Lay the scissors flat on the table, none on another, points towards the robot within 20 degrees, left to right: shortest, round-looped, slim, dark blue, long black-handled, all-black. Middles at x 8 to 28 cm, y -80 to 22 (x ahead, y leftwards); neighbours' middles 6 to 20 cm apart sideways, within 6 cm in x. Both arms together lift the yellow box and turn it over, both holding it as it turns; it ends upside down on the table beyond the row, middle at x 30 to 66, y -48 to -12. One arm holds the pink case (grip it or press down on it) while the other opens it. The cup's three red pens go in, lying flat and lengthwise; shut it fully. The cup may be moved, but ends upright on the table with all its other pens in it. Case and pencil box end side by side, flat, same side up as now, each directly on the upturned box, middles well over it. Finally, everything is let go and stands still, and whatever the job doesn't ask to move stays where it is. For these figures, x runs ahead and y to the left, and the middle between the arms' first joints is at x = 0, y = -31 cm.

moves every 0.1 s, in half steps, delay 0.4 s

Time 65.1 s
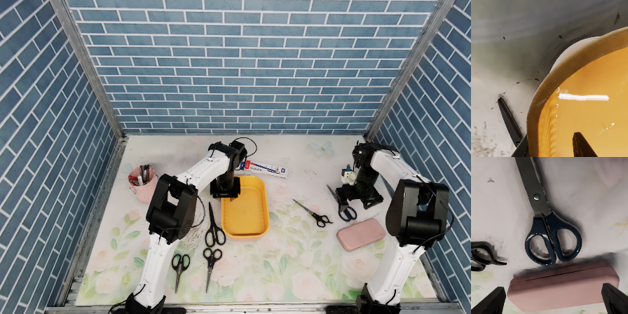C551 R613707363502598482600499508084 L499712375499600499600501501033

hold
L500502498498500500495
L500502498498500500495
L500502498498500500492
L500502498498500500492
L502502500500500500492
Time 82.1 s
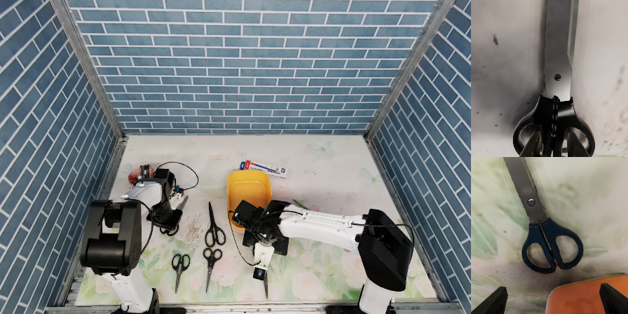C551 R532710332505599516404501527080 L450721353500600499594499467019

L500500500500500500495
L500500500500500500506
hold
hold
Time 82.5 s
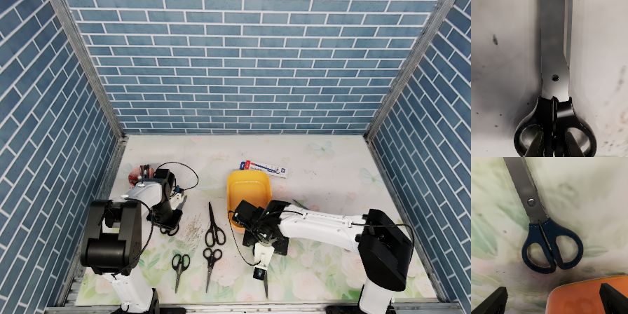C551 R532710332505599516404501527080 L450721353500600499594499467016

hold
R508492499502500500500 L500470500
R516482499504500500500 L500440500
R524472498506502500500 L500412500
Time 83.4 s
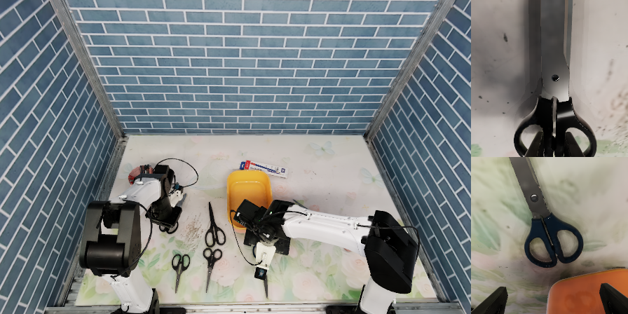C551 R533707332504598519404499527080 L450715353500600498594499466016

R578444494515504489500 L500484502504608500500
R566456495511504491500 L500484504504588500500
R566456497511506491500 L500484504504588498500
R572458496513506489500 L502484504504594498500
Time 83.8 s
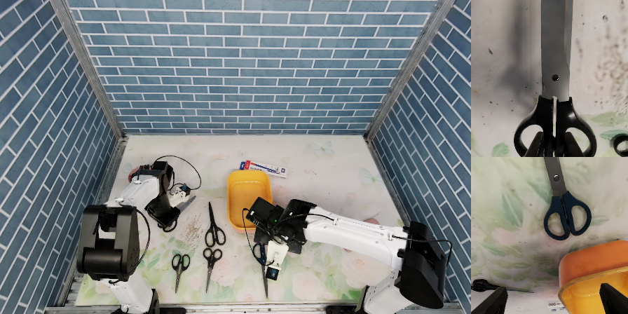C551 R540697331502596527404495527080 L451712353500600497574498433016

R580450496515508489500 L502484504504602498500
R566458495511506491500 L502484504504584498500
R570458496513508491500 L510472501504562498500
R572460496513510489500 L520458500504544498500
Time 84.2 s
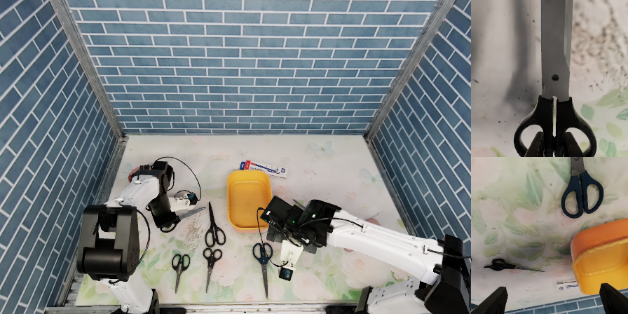C551 R548688330503594535404493528080 L451712352499600497539498408016

R582452495515510489500 L526446500504534498500
R568462497511510491500 L524448500504524498500
R586450495515514489500 L546426492504532498500
R604438496521518488500 L567406483502540498500
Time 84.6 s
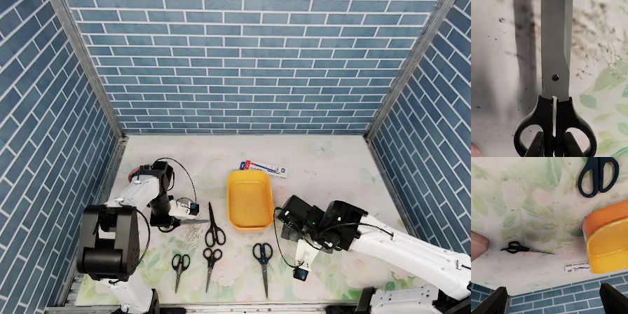C551 R557679329505591542405491531080 L451712352499600497504497400016

R610434495523522490500 L583404479502544498500
R606434494523524490500 L580414476500542498500
R596442494519524488500 L572432466496536498500
R570460500513520489500 L550452468494526498500
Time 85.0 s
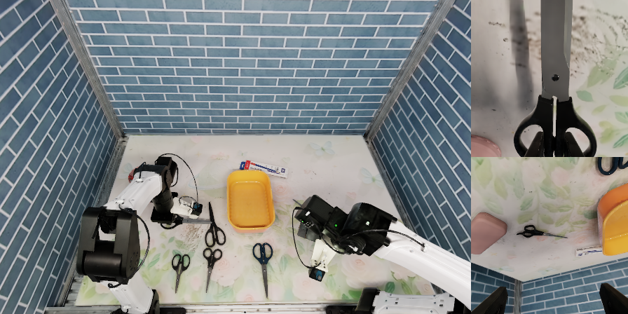C551 R568672327509587548407490535080 L456706353499600498490498400016

R568464501513522489500 L556460471496526498500
R572464498515526491500 L566466473496528498500
R580458498517530491500 L582466473498534498500
R582460495517534491500 L590474475498536498500
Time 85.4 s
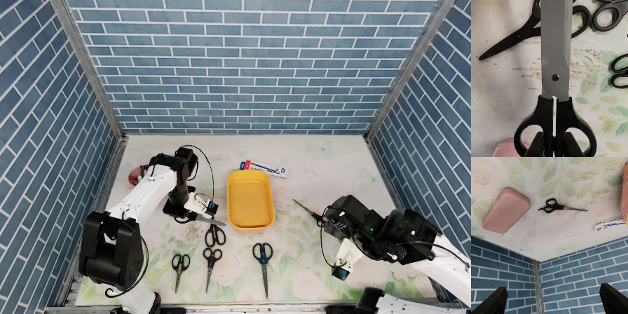C551 R583663326516581556411487544080 L469694351499600501470500405016

R578464498515534491500 L586484475496534500500
R572468496515534491500 L586488475494532500500
R566472499513536491500 L586490477496532500500
R562472499515534491500 L586492477496532500500
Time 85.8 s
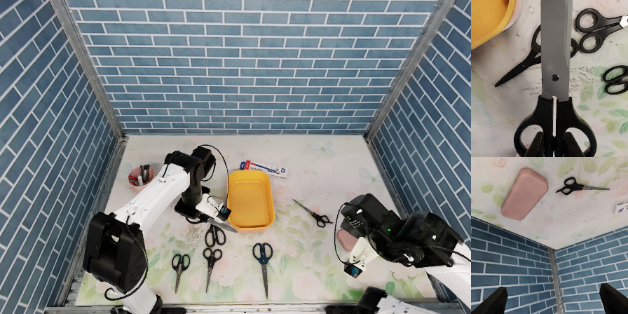C551 R594659325526577558417487555080 L481690348499600501456501410016

R562474499515536491500 L586492475498532500500
R562476499515536493500 L586494475498534500500
R558478499513536491500 L586494475498534500500
R556482502513536491500 L584494477496534500500
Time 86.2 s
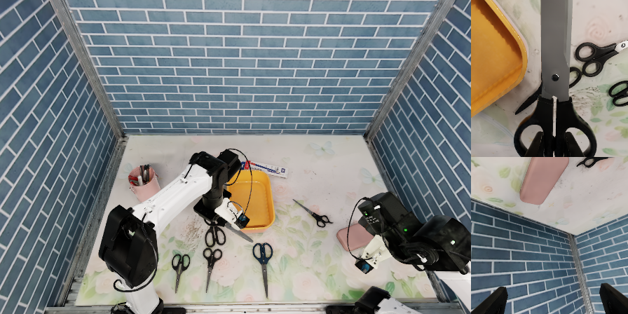C551 R606655323541572556429486569080 L497689345499600501439500421016

R552484504513534491500 L584498477496534500500
R553486506513536491500 L584502477496536500500
R552490504511536489500 L582504473496536500500
R553494506511534487500 L582510473496538500500
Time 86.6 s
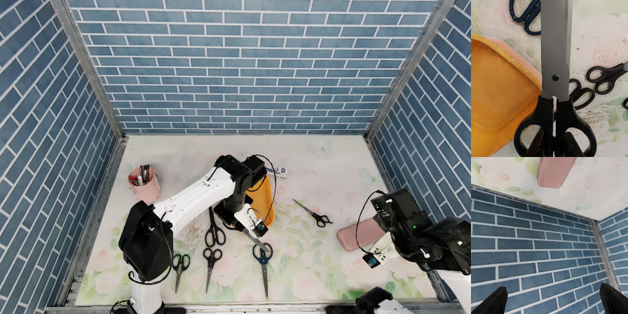C551 R615654321552569550442485580080 L510689342499600501428500431016

R553496506509536487500 L580516474496538502500
R553496508509536487500 L580522474496538502500
R547494510509530489500 L576532474496538502500
R541496511507526489500 L570542474496538502500
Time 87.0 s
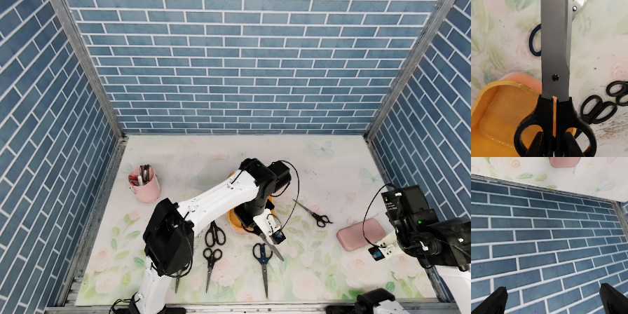C551 R623652320563565542458483589080 L525691340499600501417500444016

R537496511507522489500 L566546477496538502500
R525496512505516492500 L563554481496538500500
R517496513503510492500 L563558483498540498500
R511496513504506494500 L559558483498538498500
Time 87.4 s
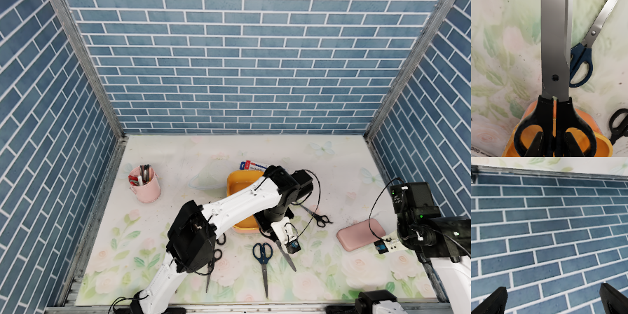C551 R630653319572562532473482595080 L538696337499600501409500459016

R509496509504504494500 L547540486500530496500
R509496509502504494500 L541534489500526494500
R507496509502504496500 L533530491500524496500
R507496507 L531534491500524496500
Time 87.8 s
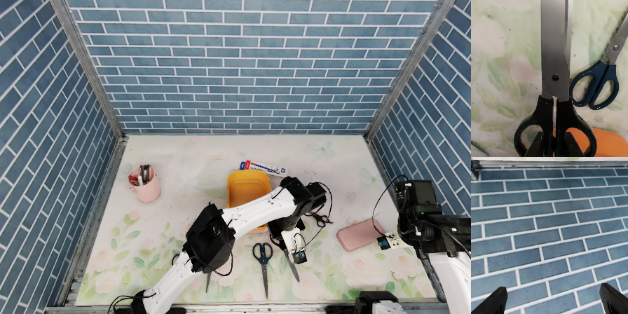C551 R633653319575560528479481596080 L548707334496600500403496478016

R504498506 L527532490498520498500
R502498502 L519528490498516498500
L513520491498512498500
L511518493498508498500
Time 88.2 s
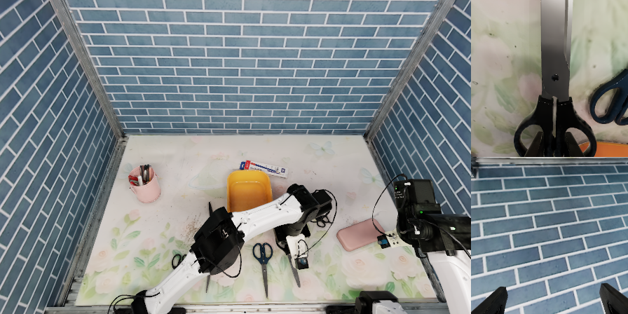C551 R633653320576559528480481596080 L552712334498600500401498486016

L507522491498506500500
L503526490496506500500
L499528488496506502500
L501528488496506502500
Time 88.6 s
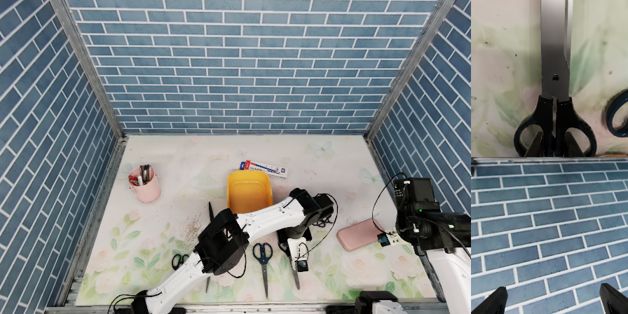C551 R634652320577558528480480596080 L554716334499600501400499491016

L503522488496506500500
L503518488496506500500
L501514488496506502500
L501510488496504500514
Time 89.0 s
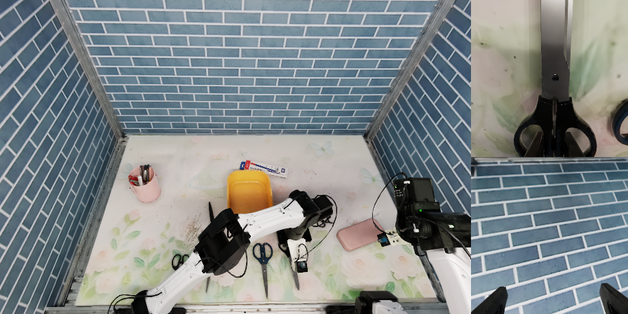C551 R634652320577558528481480596080 L554719334499600501400499492016

L501508488496504502510
L501508488496504500506
L501506488
L499504492
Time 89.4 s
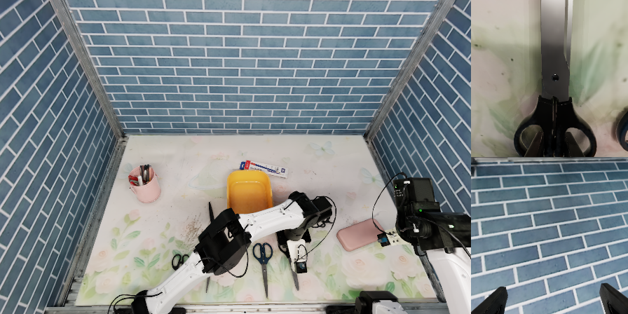C551 R634652320577558528481480596080 L554720334499600501400499492019

L500502496
hold
hold
hold
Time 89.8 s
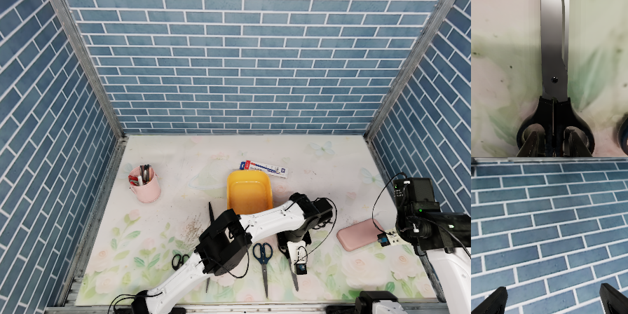C551 R634652320577558527481480596080 L555721333499600500400499494027

hold
R500500500529522510507 L498472500
R500500500560544519507 L498442500
R500500500570550524505 L500426502
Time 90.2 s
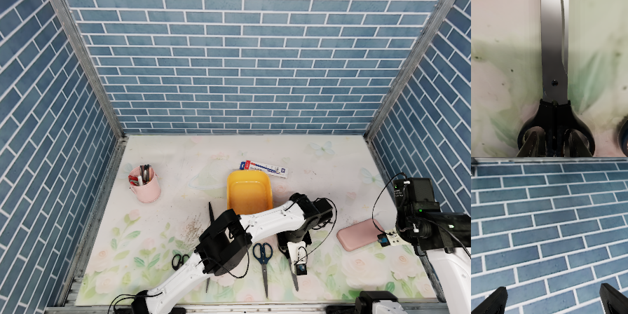C551 R634652320577558527480481596080 L555721332499600499400499494027

R502500500589566531500 L490432501504496500500
R502500500605578538500 L472452498506494502500
R488496505583554531500 L450452496510486503500
R477492508552524522500 L444424504520480496500
R465490509523496514500 L449392516529476486500
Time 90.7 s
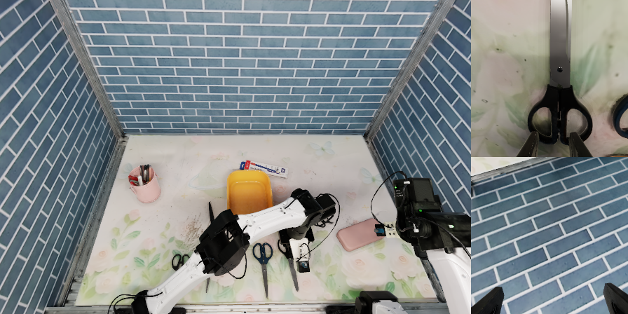C551 R634652320577558527499458591087 L556714333501600500400501494027

R459484509511480511500 L450384522535472483500
R455480510505474510500 L446392526535470483500
R466486507503480508500 L464422525527476488500
R466488505501478508500 L458430523525474492500
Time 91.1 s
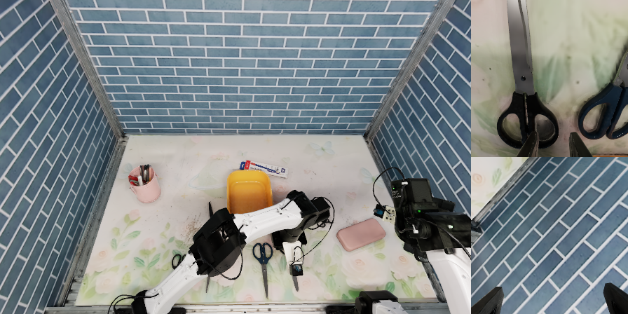C551 R632653321576558530525433570087 L547713330494600500401494490027

R464490505499476508500 L450430522527472492500
R454488508497470508500 L431420520530468494500
R462488507498476506500 L446420522527474492500
R464492505496476506500 L444418525529472492500
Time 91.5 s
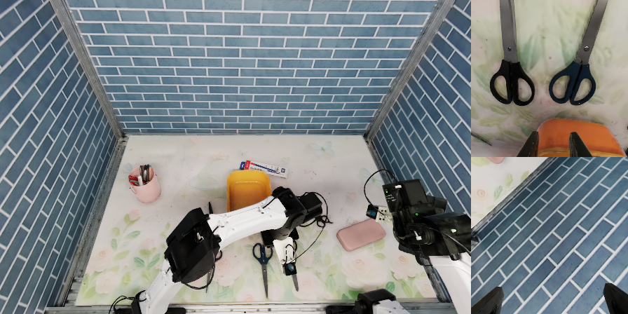C551 R626651322570560539518432571087 L539701330497599511402500480027

R462492507494474506500 L432426524528470496500
R455492510494468506500 L413426519528466500500
R461492509494474504500 L431430520526470498500
R459494509492474505500 L427428518526470498500
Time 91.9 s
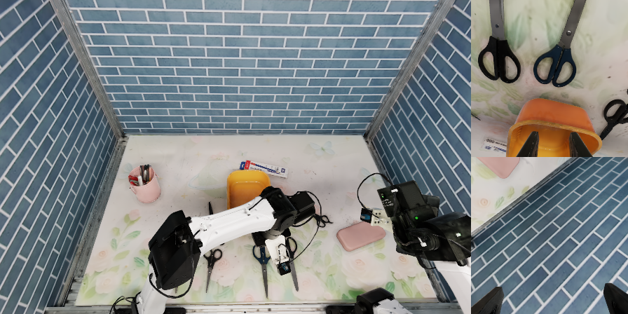C551 R621649323563562547510434574087 L532694330497598519404503471027

R455494510492472505500 L421432518526468500500
R447494512492466505500 L407430515528466502500
R458496507492474505500 L423436516526472500500
R456496508492474503500 L421436514526472502500
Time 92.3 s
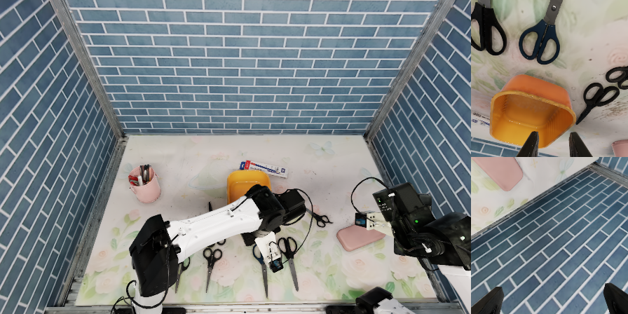C551 R616648324556563553500436576087 L523687331494596527408505460027

R453496510490472503500 L415438515528470504500
R443496511490466503500 L401436516529466506500
R456498508492474503500 L417442515526472502500
R450498508492474503500 L415440515528472502500
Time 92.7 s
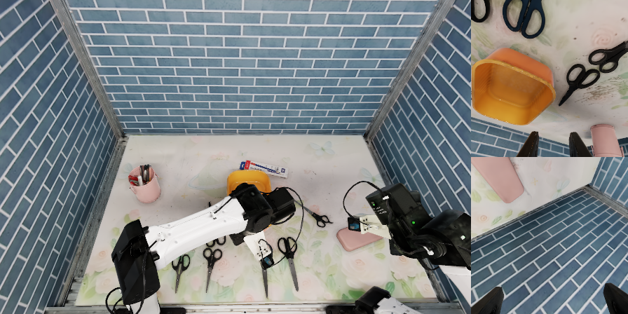C551 R610647325548566558490438578087 L513681332489593534413507451027

R444498508490472503500 L411444511530472504500
R433498511488468503500 L399440512533468505500
R448500508490476503500 L419446513528474504500
R444502508490476503500 L415448513529474506500
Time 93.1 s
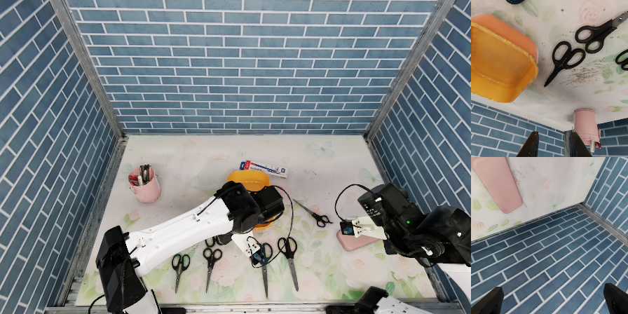C551 R603647327540568562479441578087 L503675333482590540419509442027

R437502509488472503500 L409450511531474508500
R421502512486466503500 L394448510533470509500
R437502509488474503500 L414450509531476506500
R429506510488474505500 L412452509531476506500
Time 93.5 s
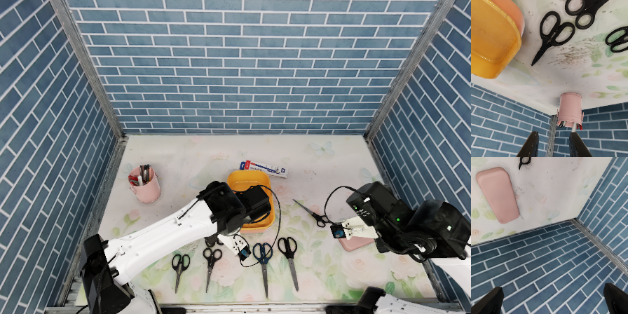C551 R595647328532570563469445577087 L492670333474585546426513434027

R419508513488472505500 L406456510531476510500
R403508514488468505500 L393454511533474511500
R419506513490476505500 L412456509529478510500
R419510513490478505500 L412458507529480510500
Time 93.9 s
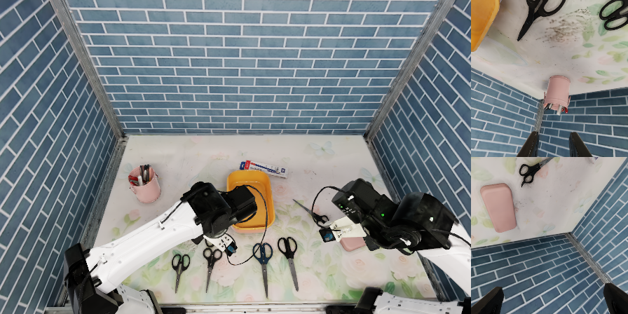C551 R586649330526574562457452577087 L481666334466580550433516428027

R415512513488478505500 L408460507529480510500
R403514514486474505500 L394462506529478512500
R419512513489478507500 L416460509529484510500
R419516511488480505500 L423464510527486510500
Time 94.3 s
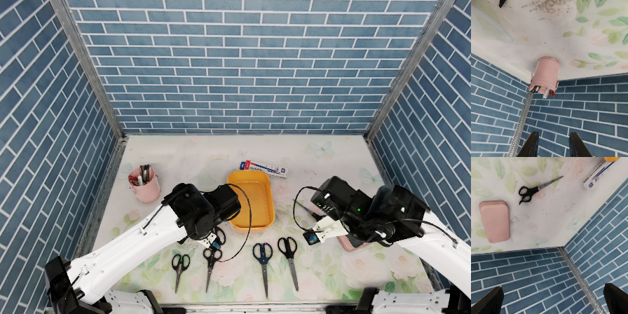C551 R575651332520578559447458574087 L469663335457574552439519423027

R414518509488478505500 L421470512525488510500
R401524512486476505500 L407472511525484510500
R418522509488482505500 L427468510525490508500
R420524508488482505500 L437468511523492508500
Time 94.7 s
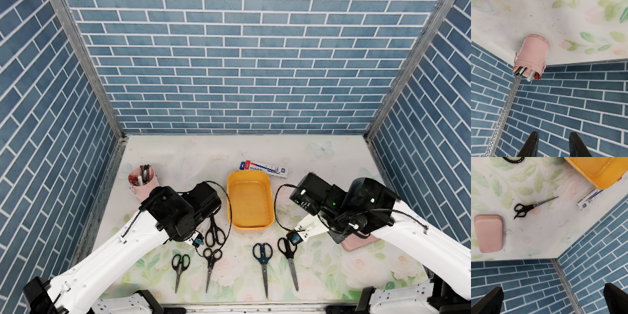C551 R563654335516582556440463571087 L455661335448568552447523418027

R416524509486482505500 L439472513521494506500
R404530510484480503500 L427476512519490507500
R420528506488482503500 L445474510518494505500
R422534504486482503500 L461476511516498503500
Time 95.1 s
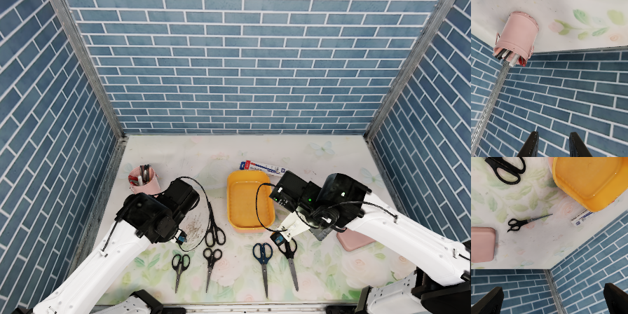C551 R552658337513584552434468568087 L443661334443564551452525416027

R422534504486482505500 L469480513516500501500
R408540507484482503500 L463482511516496499500
R424536504486484503500 L471478508516496499500
R424540502486484503500 L485476509516500501500
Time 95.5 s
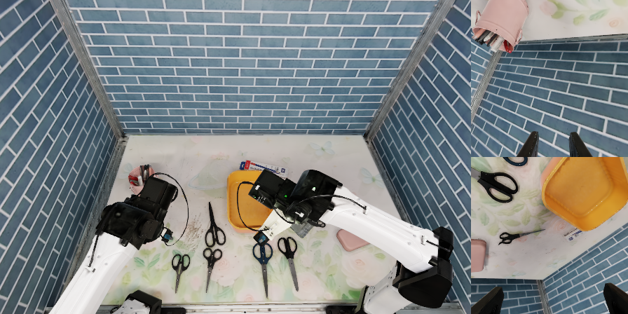C551 R542663339511587548430473566087 L433661335438561549456526414027

R426542502486484503500 L495478508514500501500
R414548505484482503500 L492478505514498501500
R428544502486486503500 L492476503516496501500
R430548500484486503500 L492476503516496501500
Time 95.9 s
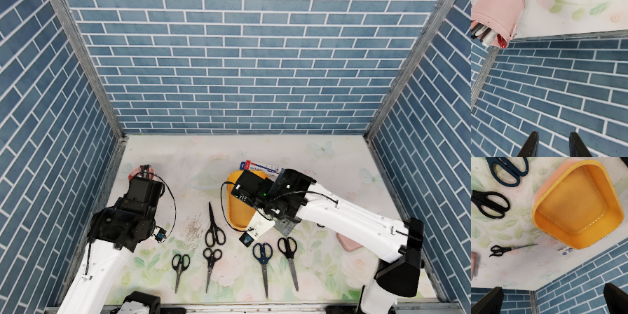C551 R532669341510590543426478563087 L429661335438562549457526413027

R430550500484484503500 L492480503514496501500
R420556502484484503500 L492486501508496501500
R434550497486486501500 L492492501504496502500
R435556495484486501500 L496494500
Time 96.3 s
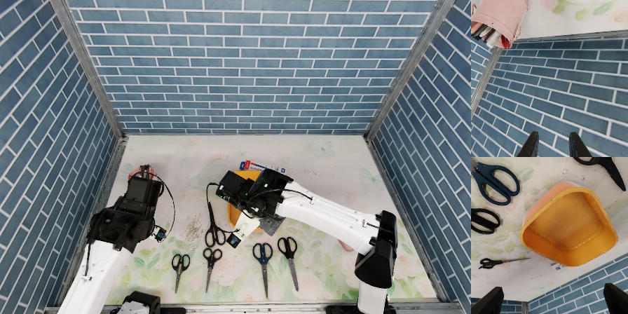C551 R523676343509592538422482560087 L429661336439561551456528414027

R433556495482484503500 L498496500
R426564500482484503500
R440556497484486501500
R443560495484486501500
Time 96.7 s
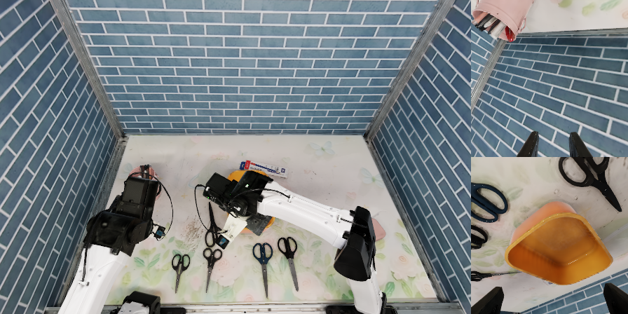C551 R515684345509594534420486558087 L428659336439559553457532415027

R445556492484486501500
R443554493484488503500
R449554490484488501500
R463546487484490499500
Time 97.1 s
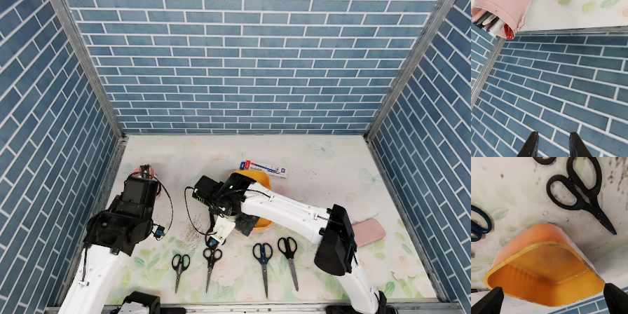C551 R507693346508595529417490555087 L428659336438558553458531415027

R471538484486490499500
R477532484488490499500
R480530482488490497500
R482530481488492497500
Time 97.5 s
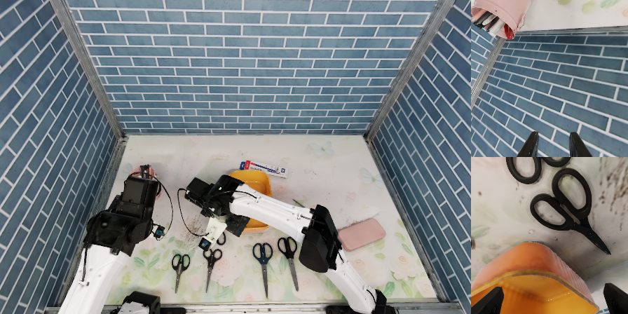C551 R500700348506597525415492553087 L428659336438558553458531415027

R482530481488492497500
R486530481488492497500
R484530481488492497500
R488526481488492497500
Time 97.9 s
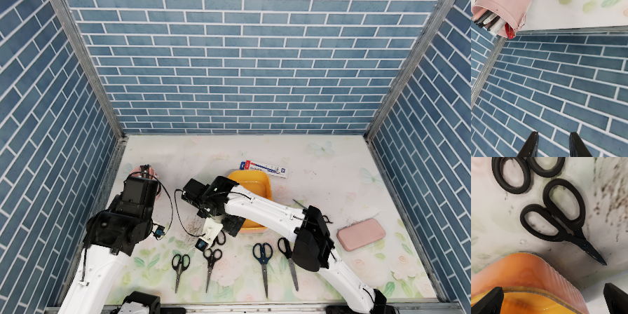C551 R497703349505597523414492551087 L428658336438558553458532415027

R490520481490494497500
R494518478490494497500
R496514480490494499500
R494516480490494499500
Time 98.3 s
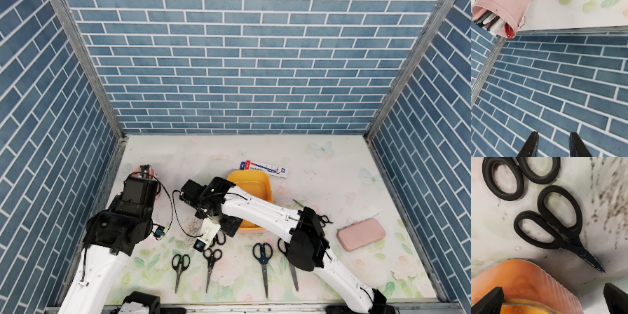C551 R495706349505597522414493550087 L428658336438558553458532415027

R496516480490494499500
R497514482492496499500
R499512486494498496500
R501510492
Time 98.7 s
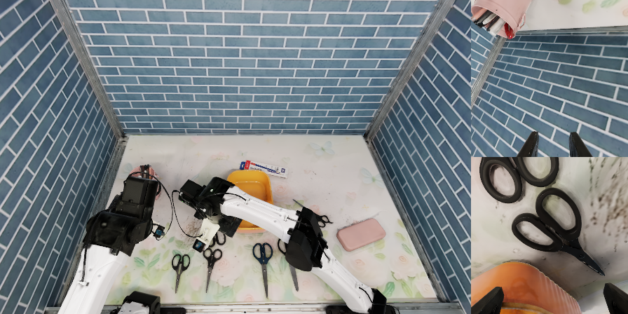C551 R495706349505598521414494550087 L428658336438558553458532415027

R502506498
hold
R498490504
R498490504
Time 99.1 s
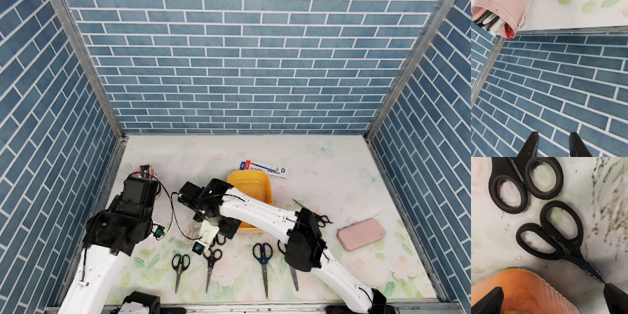C551 R494708347506598518413496549087 L428658336438558553458532415027

R498494504
hold
hold
hold
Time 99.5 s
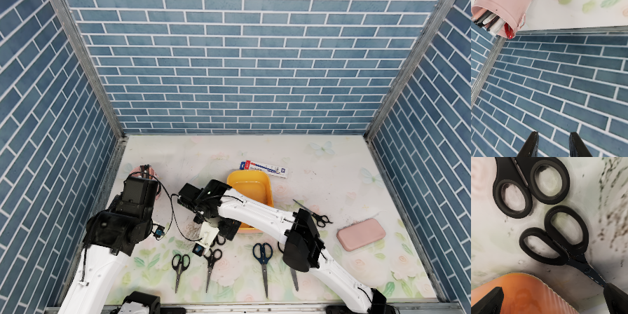C551 R494709346507598517413498548087 L428658336438558553458532415027

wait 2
R496516496490500503500
R491532491480502506500
R487548485472502506500
R486556481470502506500
R491548483472502504500
R495538486480500504500
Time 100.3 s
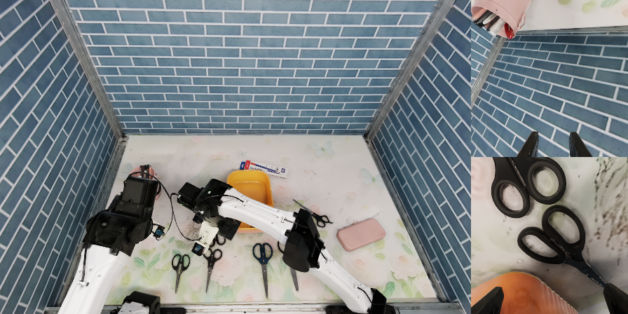C551 R493709346505599515413497548087 L428658336438558553458532415027

R495528490488500503500
R497526492492500503500
R498522494
R498520498
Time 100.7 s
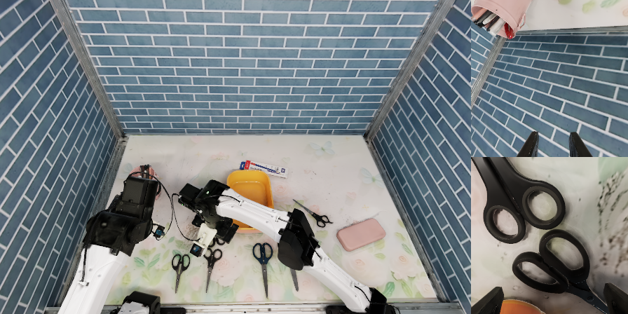C551 R492716344503600504413501550087 L428658336438558553458532415027

R496518500
R496518500
R494514502
R494510502
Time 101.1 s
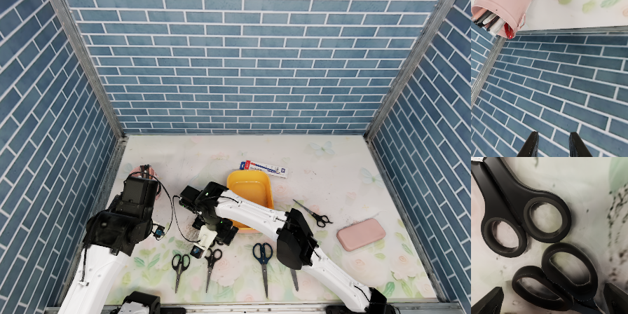C551 R492719343504600500413503550087 L428658336438558553458532415027

R496510500
R498508500
R498508500
R500508500498500502495
